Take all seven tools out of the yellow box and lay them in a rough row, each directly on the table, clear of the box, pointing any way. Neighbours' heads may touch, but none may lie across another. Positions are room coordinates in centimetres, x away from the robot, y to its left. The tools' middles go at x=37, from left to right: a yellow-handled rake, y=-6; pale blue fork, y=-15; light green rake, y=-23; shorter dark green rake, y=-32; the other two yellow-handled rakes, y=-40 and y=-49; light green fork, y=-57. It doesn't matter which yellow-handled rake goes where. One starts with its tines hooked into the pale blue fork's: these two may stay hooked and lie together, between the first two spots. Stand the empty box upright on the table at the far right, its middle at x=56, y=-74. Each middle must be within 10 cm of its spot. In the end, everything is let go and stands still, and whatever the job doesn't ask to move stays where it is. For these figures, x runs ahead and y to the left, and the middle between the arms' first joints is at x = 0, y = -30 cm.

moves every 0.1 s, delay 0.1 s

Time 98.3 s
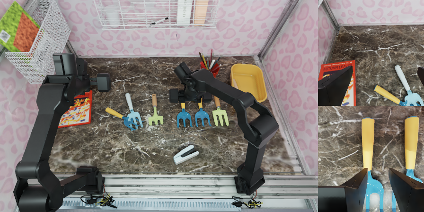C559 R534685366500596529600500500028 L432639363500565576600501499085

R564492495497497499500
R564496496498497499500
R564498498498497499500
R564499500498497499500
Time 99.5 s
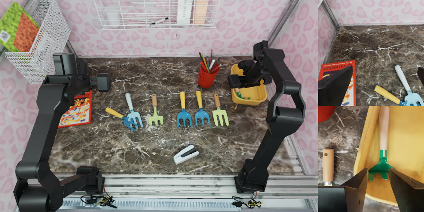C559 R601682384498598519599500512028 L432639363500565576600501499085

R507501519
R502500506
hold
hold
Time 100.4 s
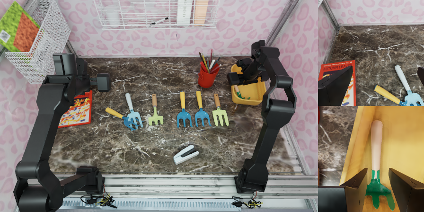C559 R603692392497598518599500513028 L432639363500565576600501499085

R500518503
R499515503
R500514503
R500515503
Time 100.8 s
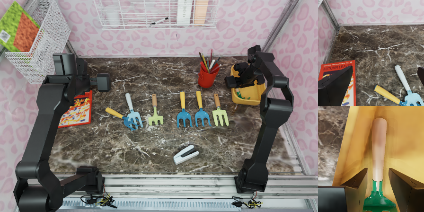C559 R603699393497598518599500514028 L432639363500565576600501499085

R500515502
R500509501
R500503500
hold
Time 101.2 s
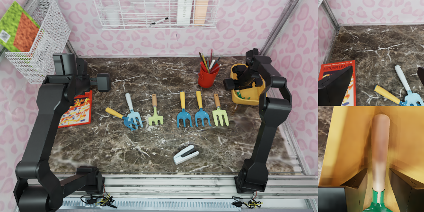C559 R603703394497598518599500514028 L432639363500565576600501499085

hold
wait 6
R500500500500501500471
R501500500500501500471
R500500500500500500485
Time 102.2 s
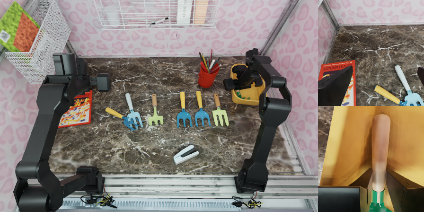C559 R603703394497598518599500513014 L432639363500565576600501499085

R500499501500500500487
R500500500500500500487
R500500500500500500487
R500490499
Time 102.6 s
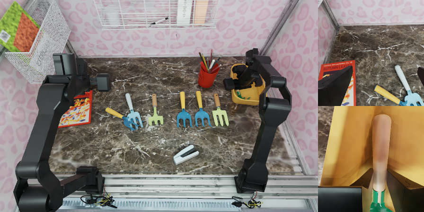C559 R603703394497598518599500513014 L432639363500565576600501499085

R500477500
R500466500
R500463499
R500462499
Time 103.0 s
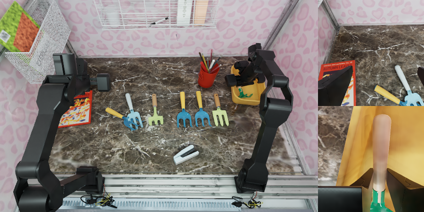C559 R603694394497598518599500513014 L432639363500565576600501499085

R499464499
R500478499
R500493499
R500502500
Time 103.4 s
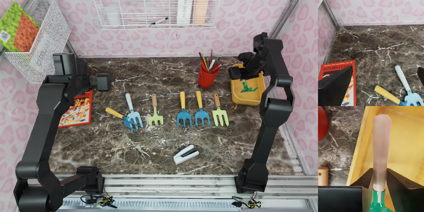C559 R602682394497598518599500513014 L432639363500565576600501499085

hold
hold
hold
hold
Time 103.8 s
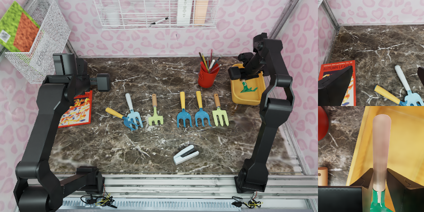C559 R603683394497598518599500513013 L432639363500565576600501499085

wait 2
R496500487
R492501473
R483501457500501500490
R477501447
R466500449500502500490
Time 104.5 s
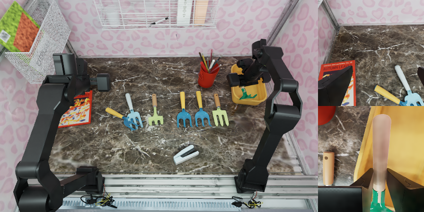C559 R598683381497598518599500513013 L432639363500565576600501499085

R457500455500502500490
R446499469500502501490
R441500479
R437500491500502500490
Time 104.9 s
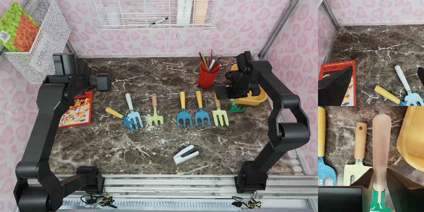C559 R579682365498598518599500511013 L432639363500565576600501499085

R436501498
R436501506500502501490
R437502509
R438503514500502501490
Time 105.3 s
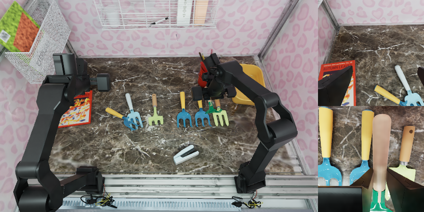C559 R553682366498598518600500509013 L432639363500565576600501499085

R438504517
R439506520500502500490
R440506522
R446514518500502500490
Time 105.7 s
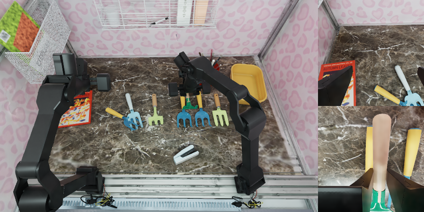C559 R528685373499598518600500507013 L432639363500565576600501499085

R450520513 L500502500
R464530505
R475533500
R486528499
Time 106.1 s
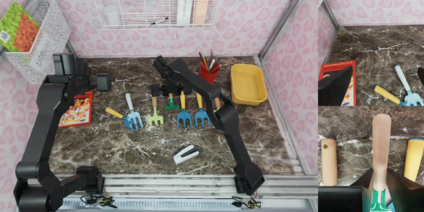C559 R511694377499598518600500506013 L432639363500565576600501499085

R493520500
R498514500
R499515500
R500509500
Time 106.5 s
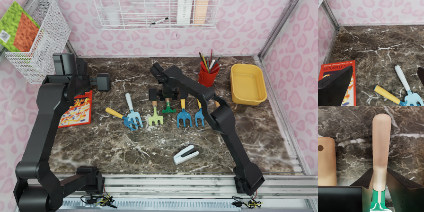C559 R508702377499598518600500506013 L432639363500565576600501499085

R500504500
hold
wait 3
R500500500500501501522
R500499500500500501522
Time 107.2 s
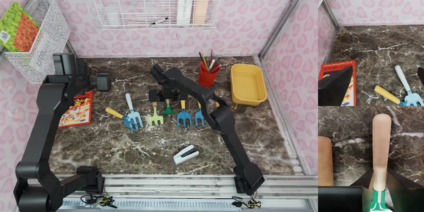C559 R508704377499598518600500505014 L432639363500565576600501499085

R501501499500500500520
hold
hold
hold
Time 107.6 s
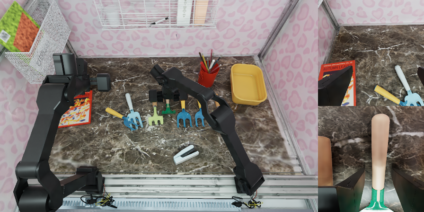C559 R508704377499598519600500505035 L432639363500565576600501499085

R501488497
R503475496
R506460491
R510452489501500500500
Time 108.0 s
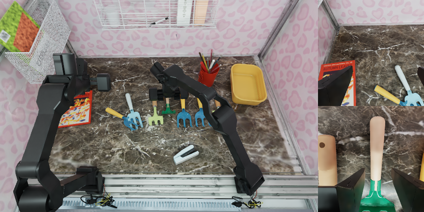C559 R509697376499598518600500505035 L432639363500565576600501499085

R519451486505500500500
R528453484508500500500
R536458482510500500500
R540461482512500500500
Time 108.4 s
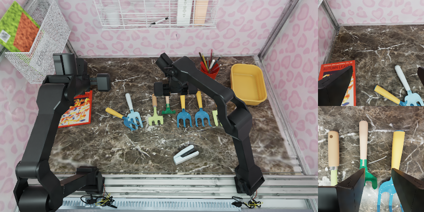C559 R517678370499597526600500505035 L432639363500565576600501499085

R541463482513500501500
R542464481512500501500
R541465482512500501500
R539465483512500500500
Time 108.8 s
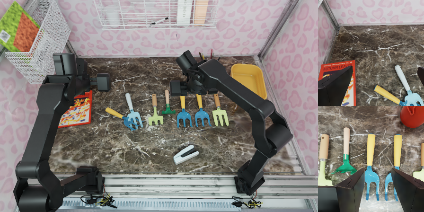C559 R534662362497591542600500505035 L432639363500565576600501499085

R531473486510500500500
R525478489508501500500
R513489494504500500500
R504496498
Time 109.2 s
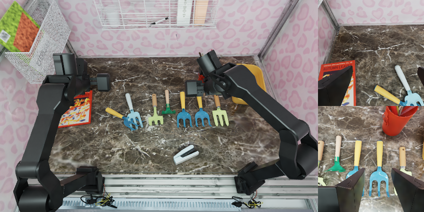C559 R545652357497585553600500505035 L432639363500565576600501499085

hold
hold
hold
hold
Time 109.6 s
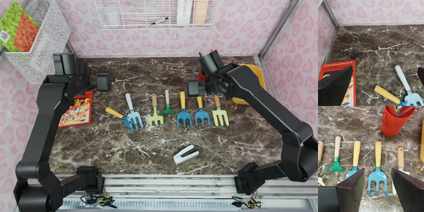C559 R546651357497584554600500505035 L432639363500565576600501499085

hold
hold
hold
hold
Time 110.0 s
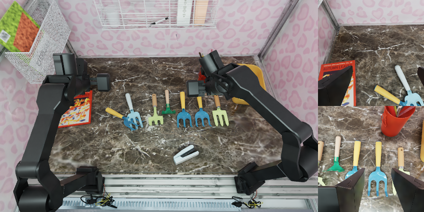C559 R546651357497584554600500505035 L432639363500565576600501499085

hold
hold
hold
hold
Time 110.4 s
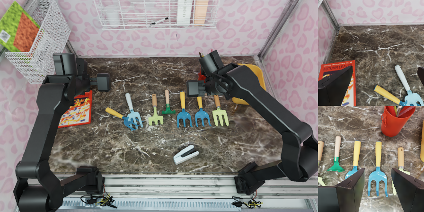C559 R546651357497584554600500505035 L432639363500565576600501499085

hold
hold
hold
hold
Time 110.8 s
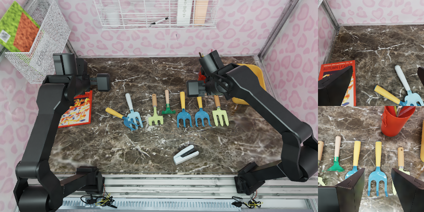C559 R546651357497584554600500505035 L432639363500565576600501499085

done
